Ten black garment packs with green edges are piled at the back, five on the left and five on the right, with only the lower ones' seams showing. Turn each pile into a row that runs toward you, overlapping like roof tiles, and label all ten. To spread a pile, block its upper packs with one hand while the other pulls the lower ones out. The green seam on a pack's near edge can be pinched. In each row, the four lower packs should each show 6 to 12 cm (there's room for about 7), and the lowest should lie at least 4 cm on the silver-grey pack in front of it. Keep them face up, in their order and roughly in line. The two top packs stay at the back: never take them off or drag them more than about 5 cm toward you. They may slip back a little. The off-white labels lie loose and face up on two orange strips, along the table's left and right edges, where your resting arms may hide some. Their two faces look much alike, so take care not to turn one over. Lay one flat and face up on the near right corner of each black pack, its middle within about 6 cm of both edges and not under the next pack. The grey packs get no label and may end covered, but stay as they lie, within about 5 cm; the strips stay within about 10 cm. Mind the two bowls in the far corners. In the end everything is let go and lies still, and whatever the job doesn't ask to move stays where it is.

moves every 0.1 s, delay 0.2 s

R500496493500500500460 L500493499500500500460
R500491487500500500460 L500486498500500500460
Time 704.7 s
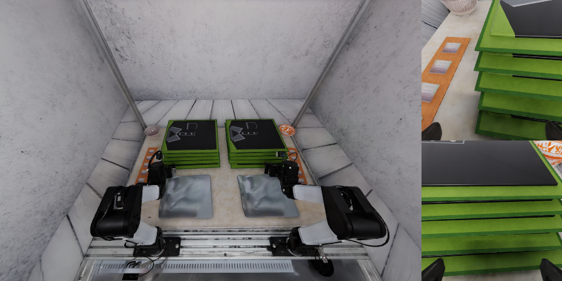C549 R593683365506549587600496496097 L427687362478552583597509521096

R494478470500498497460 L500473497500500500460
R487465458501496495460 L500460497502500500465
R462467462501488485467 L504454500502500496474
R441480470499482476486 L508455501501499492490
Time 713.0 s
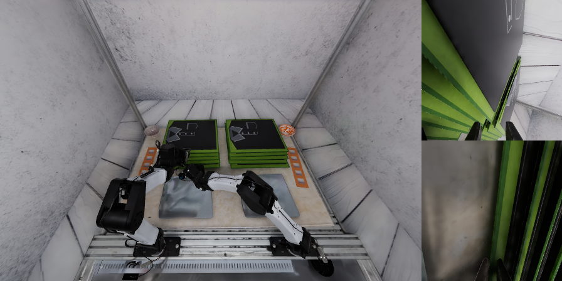C549 R478697365485560578488420559011 L468668376543544579516411542022

R500496501503500500490
R500494501504500501490
R500489502510499502490
R500484503514498503490
R500480502517497504491
R500475501519497504491
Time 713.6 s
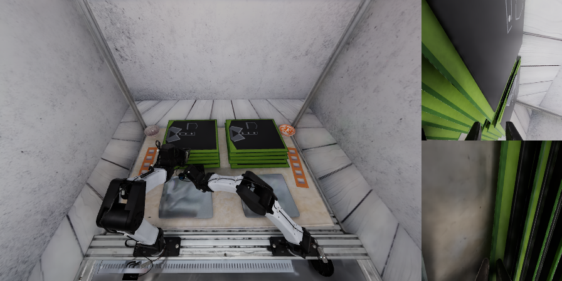C549 R478697365483555582490417554010 L468668376543544579516411542022

R500477501516498503492
R501479501513499502493
R501482501509499501494
R501484501507499501494
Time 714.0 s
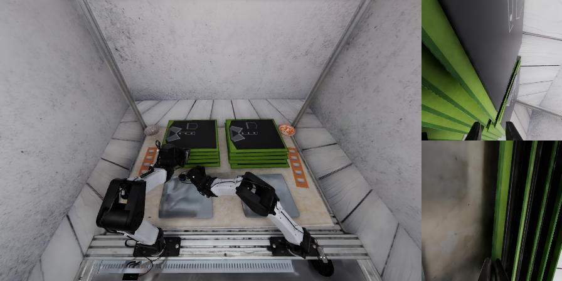C549 R478694365479544587492410544007 L468668376543544579516411542022

R500486501505500500494
R500487501504500500495
R500487501504500500495
R500487501504500500495
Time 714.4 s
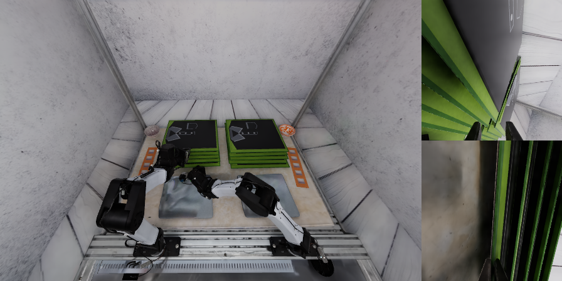C549 R478693365478541589492409540006 L468668376543544579516411542022

R500488501503500500495
R500489501
R500489501
R500490501
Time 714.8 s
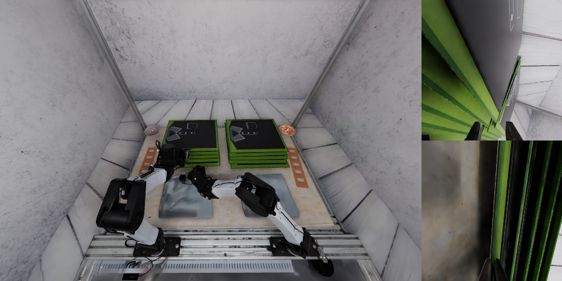C549 R478692365478540589492408539006 L468668376543544579516411542022

R500490501
R500491501
R500492501
R500492502
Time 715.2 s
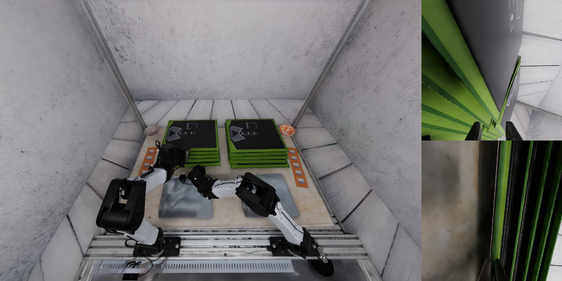C549 R478692365478540589492408539006 L468668376543544579516411542022

R500492502
R500493502
R499494501
R499495501
R499497501
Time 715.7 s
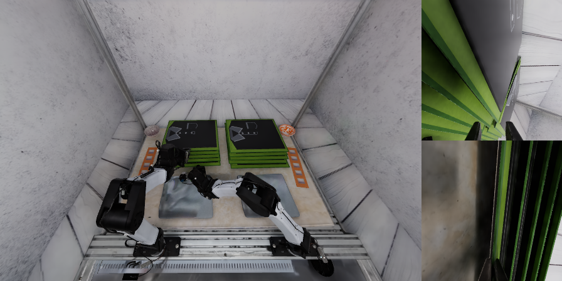C549 R478691365479539589491408538006 L468668376543544579516411542022

R499497501
R499497501
R497496502501500503495
R495495504502499505495
R494496504502499504495
R494495503502499505495
R494496503502499504495
R494496503502499504495
R494496503502499505495
R494496503502499505495
R494496503502499505495
R494497502501499504495
R495499501500499504495
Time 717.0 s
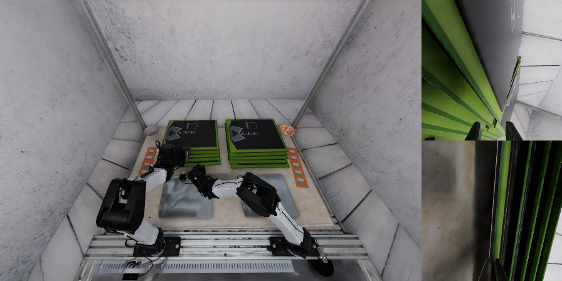C549 R478690365479538590492407537006 L468668376543544579516411542022

R495501501500498503496
R495502500499498502496
R495503500
R496504499
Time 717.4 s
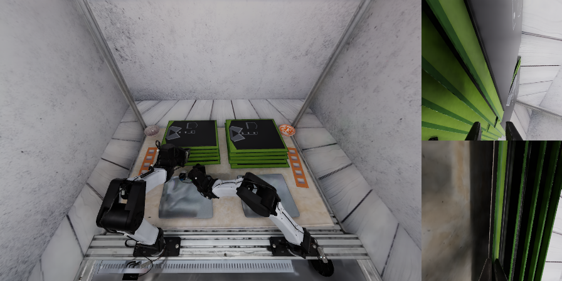C549 R478689366479536591493407535005 L468668376543544579516411542022

R496504499
R496504499 L505499504
R497504499 L510498509
R497503499 L518497516499500499500
R497504499 L522497520
R497503499 L515507514498498498500
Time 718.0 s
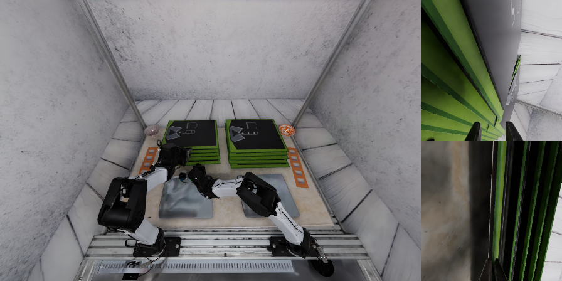C549 R478688366478536591494407535005 L471668378544544578517410541022

R497504499 L506517506497497498500
R498504499 L498520501497496499500
R498504498 L496515501499497499500
R499505498 L497509499
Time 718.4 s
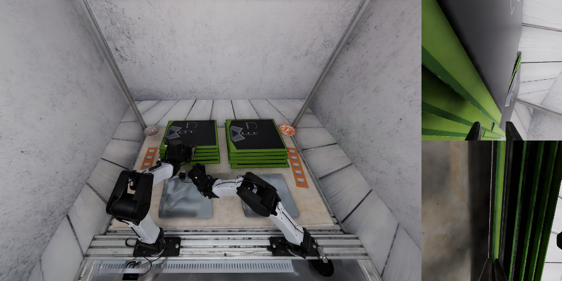C549 R477688366478536591494407535005 L476670382545545577517411542022

R499504498 L497506498
R500504499 L497505498
R500504499 L497506497
R500504499 L497506497
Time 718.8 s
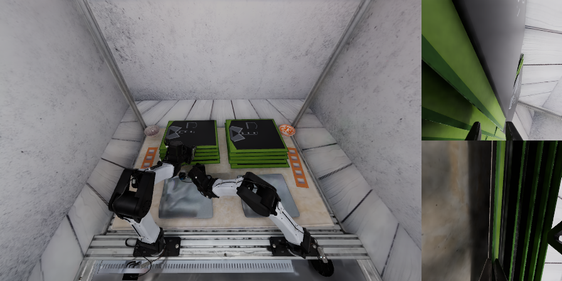C549 R477688366477536591495407535005 L476671382544545578517411542022

R500504499 L497507497
R501504499 L498505498
R501504499 L499503499
R501504499
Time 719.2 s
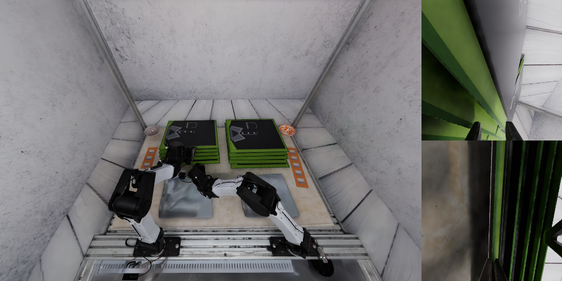C549 R477688366477536591495407535005 L476672382544545578516411543022

R501504499
R501504499
R501504499
R501503499
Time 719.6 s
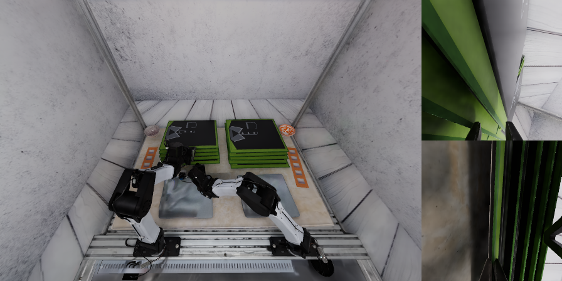C549 R477688366477536591495407536005 L475673382543545578515411543022

R501503499
R502503499
R502503500
R502503500
R501503499
R501503499
R501503499
R502502500
R501502499
R501502499
R501502499
R502502500
R501502500 L490501504500494503500
R501502499 L480502508501488506500
R501502499 L470502511502482509500
R501502499 L464502511502478510500
R502502500 L468502509502481509500
R502502500 L474500506501485507500
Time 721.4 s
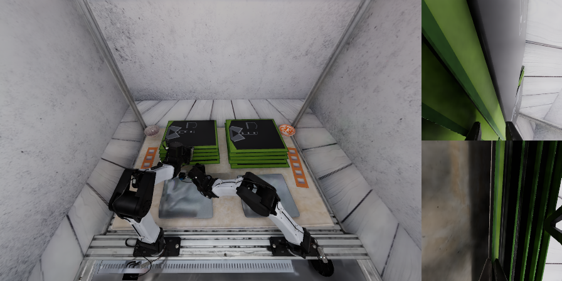C549 R477688366477536590495407536005 L470673384532546583515411544022

R502502500 L484499504501491505500
R501502499 L491499502501494503500
R501502499 L495499501500497502500
R501502499 L497499501
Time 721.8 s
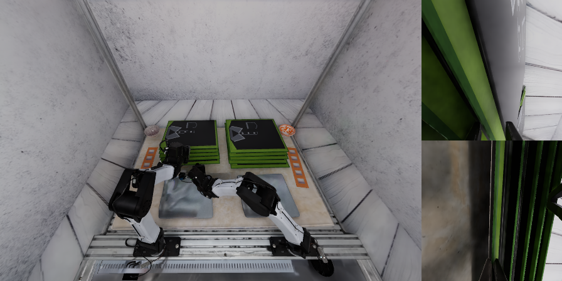C549 R477688366477536590495407536005 L464674386518547587516412545022

R501502500 L498499501
R501502500 L498499501
R501501500
R501502500
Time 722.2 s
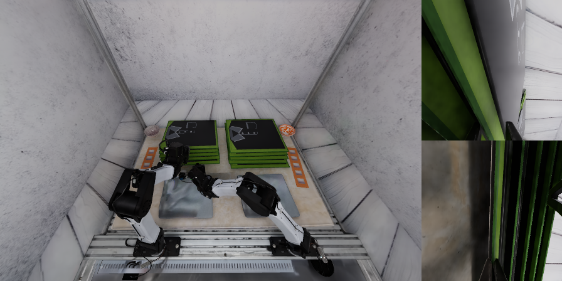C549 R477688366477536590495407536005 L463674386516547587516412545022

R501502500
hold
L500498501
L501497501
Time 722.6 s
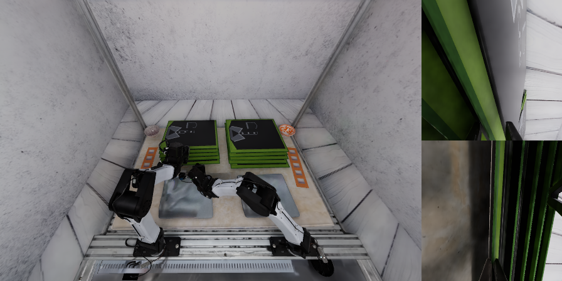C549 R477689366477536590495407536005 L463674386515548587516412545022

L501497501
L501496501
L500496502
L500497501
L500497501
hold
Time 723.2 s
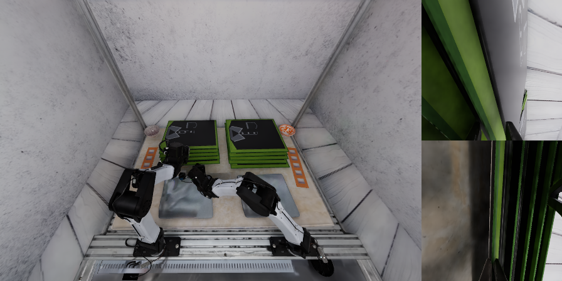C549 R477689366477536590495407536005 L463674386515548586516412546022

hold
L500498500501500500484
L500498500501500499484
L500498501501500499493
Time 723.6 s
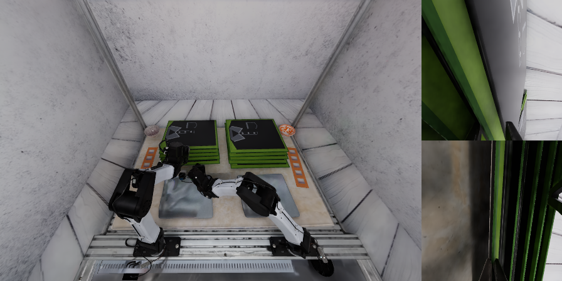C549 R477689366477536590495407536005 L463674386515548586516412546017

L500497501
L501497501
L501498501
L500494500500499497500
L500491500498497495500
L500488500496496492500
L499486499494496491500
